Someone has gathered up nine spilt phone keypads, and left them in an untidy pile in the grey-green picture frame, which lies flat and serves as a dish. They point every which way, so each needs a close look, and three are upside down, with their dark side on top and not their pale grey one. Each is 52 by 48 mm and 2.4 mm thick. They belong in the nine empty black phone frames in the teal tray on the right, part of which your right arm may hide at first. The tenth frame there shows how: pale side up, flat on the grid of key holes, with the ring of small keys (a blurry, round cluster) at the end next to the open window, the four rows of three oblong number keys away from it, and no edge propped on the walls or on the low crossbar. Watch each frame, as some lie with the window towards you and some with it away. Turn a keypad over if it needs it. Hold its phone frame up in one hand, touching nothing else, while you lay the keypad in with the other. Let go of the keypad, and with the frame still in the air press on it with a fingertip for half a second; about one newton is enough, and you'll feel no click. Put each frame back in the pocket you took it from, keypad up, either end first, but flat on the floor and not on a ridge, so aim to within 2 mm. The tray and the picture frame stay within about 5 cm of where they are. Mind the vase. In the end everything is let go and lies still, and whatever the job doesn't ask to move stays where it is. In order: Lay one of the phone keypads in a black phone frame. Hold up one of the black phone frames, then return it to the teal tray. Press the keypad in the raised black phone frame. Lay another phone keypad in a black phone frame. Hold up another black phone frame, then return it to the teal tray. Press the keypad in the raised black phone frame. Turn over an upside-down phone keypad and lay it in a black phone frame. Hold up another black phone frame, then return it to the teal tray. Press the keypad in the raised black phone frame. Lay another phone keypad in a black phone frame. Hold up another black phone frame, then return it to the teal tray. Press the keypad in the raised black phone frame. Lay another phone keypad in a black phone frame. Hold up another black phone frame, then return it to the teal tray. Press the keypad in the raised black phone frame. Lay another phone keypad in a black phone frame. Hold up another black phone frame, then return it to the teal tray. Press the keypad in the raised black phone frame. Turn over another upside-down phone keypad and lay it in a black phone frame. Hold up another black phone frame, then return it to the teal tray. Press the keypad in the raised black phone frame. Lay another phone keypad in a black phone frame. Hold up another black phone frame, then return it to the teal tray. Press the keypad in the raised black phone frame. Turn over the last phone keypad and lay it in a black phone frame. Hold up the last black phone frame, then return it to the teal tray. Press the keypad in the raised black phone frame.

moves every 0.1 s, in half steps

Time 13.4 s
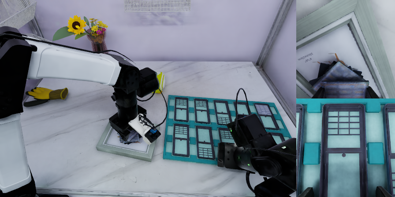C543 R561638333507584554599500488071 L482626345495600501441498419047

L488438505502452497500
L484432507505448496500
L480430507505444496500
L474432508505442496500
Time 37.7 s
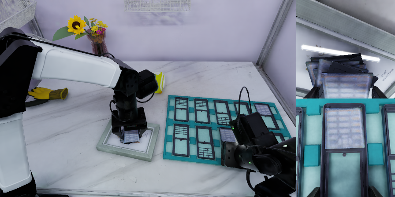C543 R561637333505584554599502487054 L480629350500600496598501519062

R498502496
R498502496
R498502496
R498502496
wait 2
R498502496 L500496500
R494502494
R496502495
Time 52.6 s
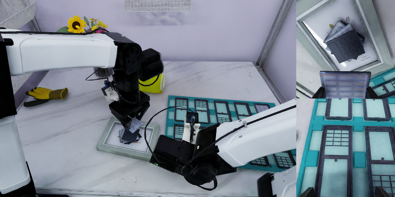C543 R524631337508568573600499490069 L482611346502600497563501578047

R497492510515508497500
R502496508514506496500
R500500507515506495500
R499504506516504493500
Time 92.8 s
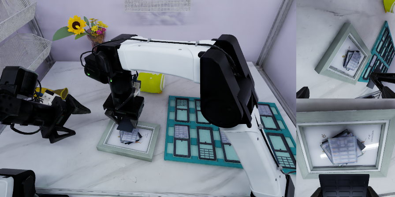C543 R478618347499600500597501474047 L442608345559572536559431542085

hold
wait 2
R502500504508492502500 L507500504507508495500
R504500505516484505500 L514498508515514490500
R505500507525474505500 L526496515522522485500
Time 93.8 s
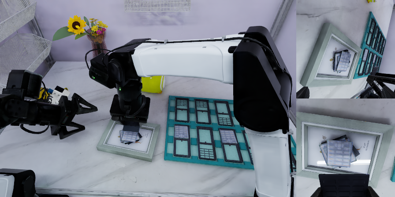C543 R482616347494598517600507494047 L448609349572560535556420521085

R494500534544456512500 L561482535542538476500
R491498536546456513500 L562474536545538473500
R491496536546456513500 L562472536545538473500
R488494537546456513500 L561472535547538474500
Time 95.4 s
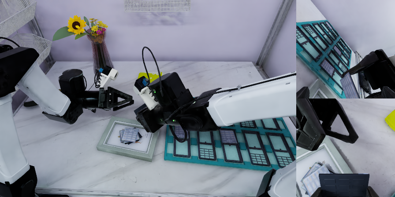C543 R489614356446562557571496571047 L481605367600506497503420440085

R480462519551450520500 L508482493519514490500
R481460517553448521500 L502488492510508494500
R480458514554448519500 L502494497506504497500
R481460512554446519500
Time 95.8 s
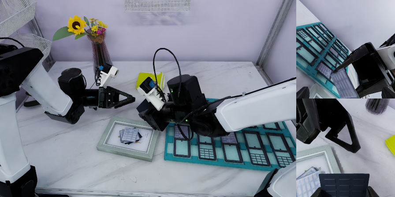C543 R490612359432547556556486581047 L481603366600503494499424435085

R483466509555446517500
R488474505553446516500 L503504499
R488476500553446516500 L503504499
R490472497553446516500
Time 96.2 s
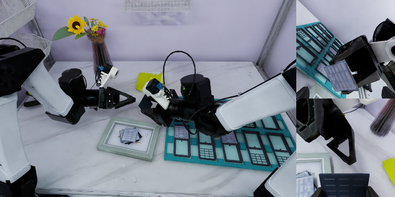C543 R490610362419533548541473587047 L482603366600503493498424435085

R491472495553446516500
R495472493554446515500
R496474491554444515500
R493474489543456513500
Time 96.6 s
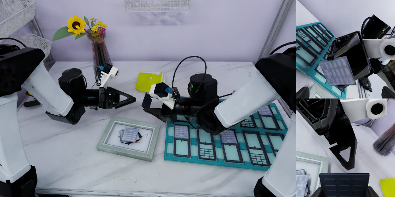C543 R491609363409521536525459588047 L482603366600503493498424435085

R492468491545456514500
R493470492548456514500
R497480494540464511500
R499488495538466510500
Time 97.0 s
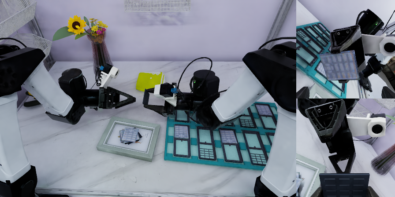C543 R491606364404511524514446583047 L482603366600503493498424435085

R496490491538464510500
R493492492541462510500
R496496491539464509500
R499500486528472507500
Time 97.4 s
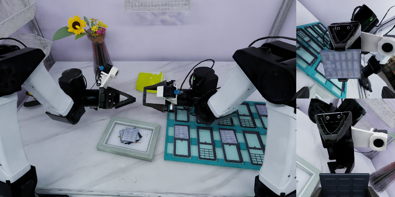C543 R490604364401505511506435576047 L482603366600503493498424435085

R502502485520480505500
R504506486512488503500
R505508491511492502500
R506510494508494502500
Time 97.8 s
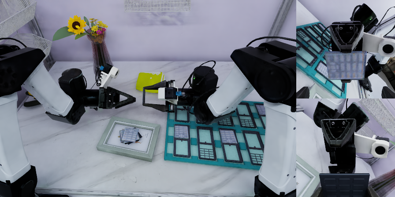C543 R489603363400503507503432573047 L482603366600503493498424435085

R506510494508494502500
R505510496504496500500
R504508498
R501504498
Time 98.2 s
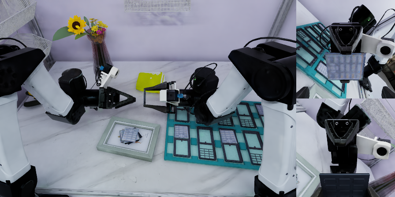C543 R490604363400502505502430571047 L482603366600503493498424435085

hold
R500504500
R500504500
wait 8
L513498501
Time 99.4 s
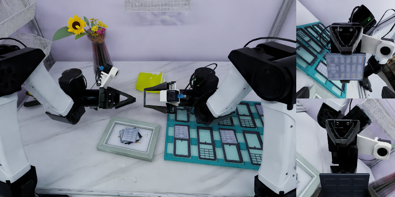C543 R490604362400502504501430571047 L482603366600503493498424435085

L525498501
L534496501
L523498504
L518498505
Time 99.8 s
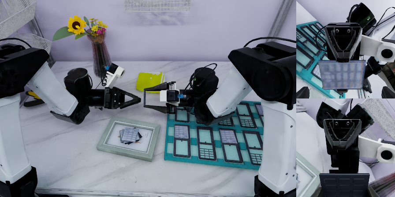C543 R490605362400502504501430571047 L486603365600503491497424435085

L515500506500498500500
L518498505
L519498506
L513498505
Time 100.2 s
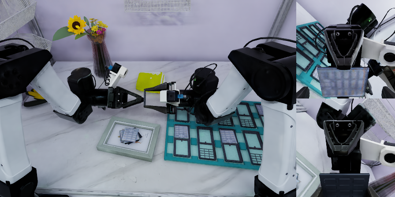C543 R490605362400503504501430571047 L489603365600503491496424435085

L511498504
L512498503
L510498503
L507498504
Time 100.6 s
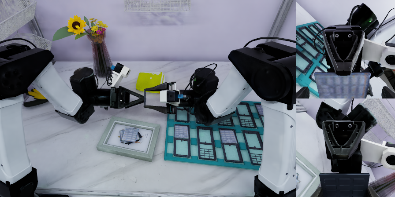C543 R490605362400503504501430571047 L491603365600503491497424435085

L501500505
L501500505
L500498504
L500498504
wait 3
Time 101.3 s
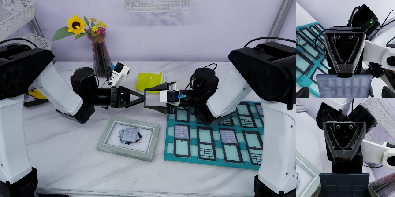C543 R490605362400503504501430571047 L491603366600503492497424435085

hold
L500500500500500500462
L500500500500500500462
L500500500500500500480
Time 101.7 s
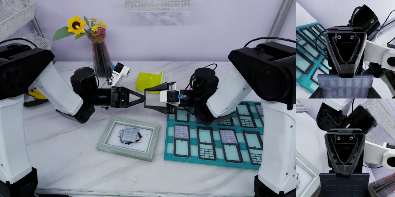C543 R490605362400502504501430571047 L491603366600503492497424435051

hold
hold
hold
L500498500500502500506
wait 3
R500500500500500500524
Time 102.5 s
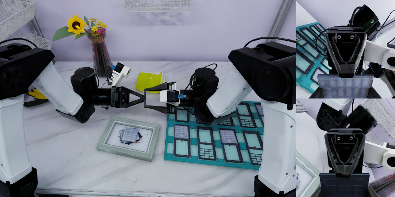C543 R490605362400502504501430571051 L491603366600503492497424435051

R500500500502500501524
R500500500500500500514
L499502497
L499502497
L499502497
R504500500 L499502497
R509500501
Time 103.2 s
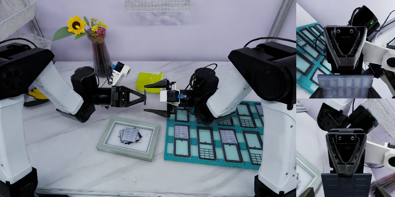C543 R490605362400503504501430572070 L491603366600503491497424435051

R529500498 L495502497
R547498499 L489502498
R549496498492506498500 L482504495502500513500
R539490497487512495500 L475506491502500524500
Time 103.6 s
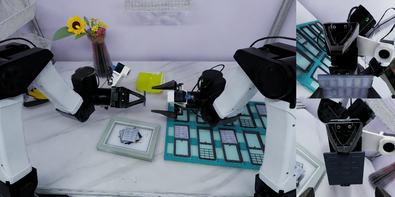C543 R497607363400504509504434575070 L490604366599506491499424435051

R533486498480518491500 L472502477507502536500
R536490505472524489500 L474502464510504543500
R543504513465530485500 L479516453508504551500
R551518520460534482500 L480534442501502558500
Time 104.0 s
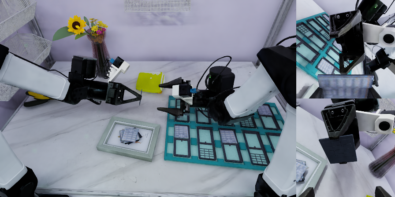C543 R503604364402511519509443582070 L488600363597524491511429430051

R553524521455536481500 L481542433499502562500
R551528520454536480500 L483538430501504563500
R552528518454536480500 L481532433504504565500
R553528516454536480500 L480524438507502564500
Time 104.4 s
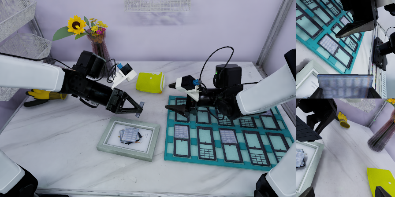C543 R510607367409525533521459589070 L488603353585551489529435429051

R552526518453536482500 L479520440508502562500
R552520523453536482500 L477518443509502561500
R552512525454536483500 L475516447509500561500
R552508525457538482500 L476514449509500561500
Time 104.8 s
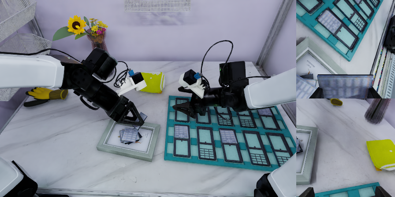C543 R518611370419542541534477591070 L488606344567573488542448426051

R553510521457538482500 L476510449509498561500
R553510521456536484500 L475506451509496561500
R554510522456538484500 L473506455509494561500
R554508522456538484500 L470508455509494561500
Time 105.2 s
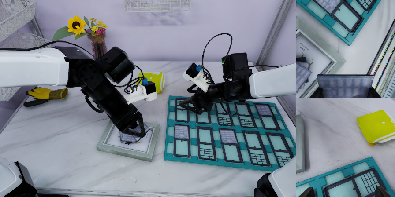C543 R526614374431558544549492587070 L490605335545589490551465421051

R554512519456538484500 L469514457508494562500
R555516517454538483500 L468520456507492564500
R556520516453538482500 L469518461508492562500
R557520514453538482500 L468512468510492559500
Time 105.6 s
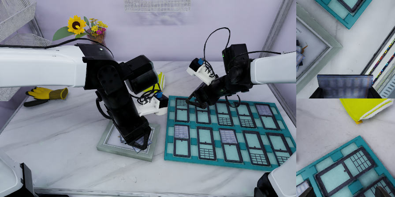C543 R533616378445572542564504577070 L491607327520598493556483419051

R555518513454538483500 L466506478509492553500
R556518511454538483500 L465504485509492549500
R556518511454538483500 L465502493507492536500
R556516511454538483500 L467500497506494526500
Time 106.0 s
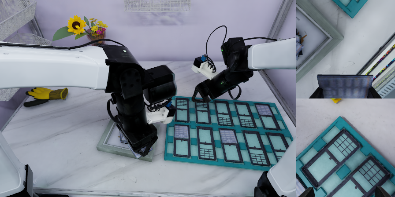C543 R541620382459585533577513562070 L491608324502600496559495419051

R554516510454538483500 L469498501503494518500
R553516508454538483500 L478496501504496514500
R554516506454538483500 L483496502504498509500
R554516503454538483500 L484496500502498508500
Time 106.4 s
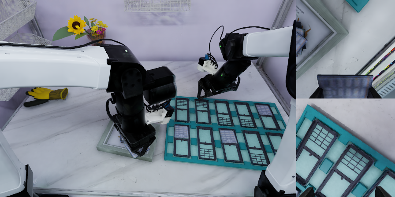C543 R549623386472594521588516544070 L489608324498600497560498420051

R555516501453538482500 L487498499501498505500
R553516500453538482500 L491498499
R552516498453538482500 L497498501
R551516495453540482500
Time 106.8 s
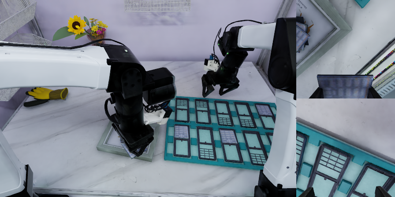C543 R557627390483598506596515524070 L488608324496600497561500421051

R537510487463528488500
R534508485465526489500
R531506483465524489500
R530504492468524488500
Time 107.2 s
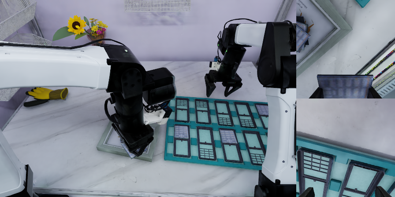C543 R562629392489599494599511509070 L488608324495600497561500421051

R522506485474518492500
R519504479474516492500
R517500482474516492500
R518502492474518492500
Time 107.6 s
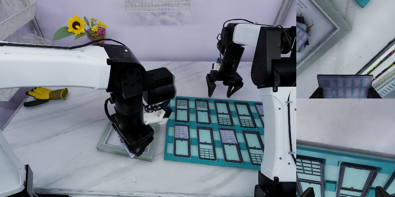C543 R565631392492599486600509500070 L488608324496600497561500421051

R517506487476516493500
R516506479474518492500
R515506478473522491500
R510500483479516493500
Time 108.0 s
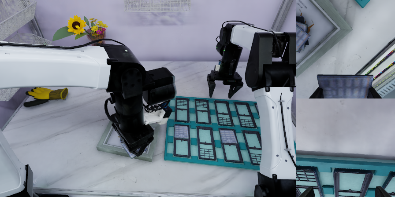C543 R566633393493598479600505491070 L488608324496600497561500421051

R507500479484512495500
R505496475488506497500
R505494480489504498500
R504494481489502498500
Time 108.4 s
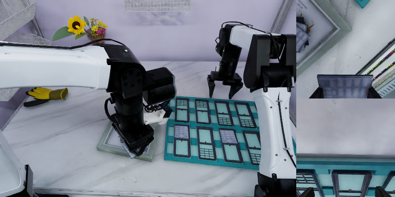C543 R567633392494597476599503488070 L488608324496600497561500421051

R504494481491502499500
R504496486494500499500
R504498493
R502498497
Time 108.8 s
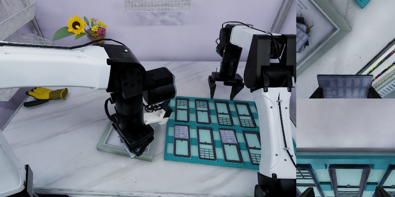C543 R567632390494596473599502488070 L488608324496600497561500421051

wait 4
R500510500500500500500
R502518497497500501500
R504520498
R505526496
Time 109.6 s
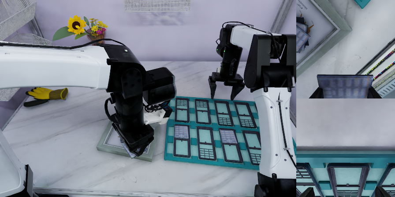C543 R568633390495596472599502487070 L488608324496600497561500421051

R503530495
R500528496496500500500
R500522500
R502520501
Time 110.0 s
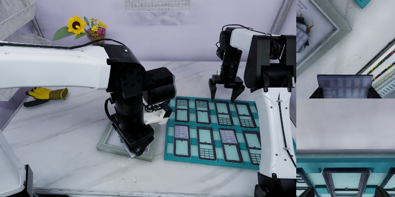C543 R568635389494595470599502487070 L488608324496600497561500421051

R502518501
R502518501
R501522498498500499500
R502524497
